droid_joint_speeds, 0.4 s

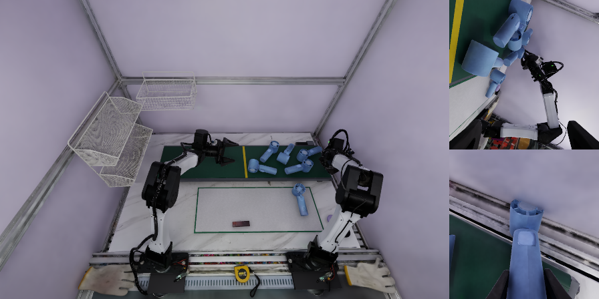R joints -22 113 77 -22 17 42, 434 -516 73, 37 -46 -81, -89 -43 -16, 35. L joints -17 119 83 8 64 -86, 439 4 183, 8 -97 -22, 38 -17 91, 82. Camera -118 64 894, 63 -1 -78, -1 -100 1

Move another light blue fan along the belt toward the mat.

[0.02, -0.11, 0.29, -0.41, 0.01, 0.03, 0.77, 0.00, 0.00, 0.01, -0.06, 0.00, 0.04, 0.10]
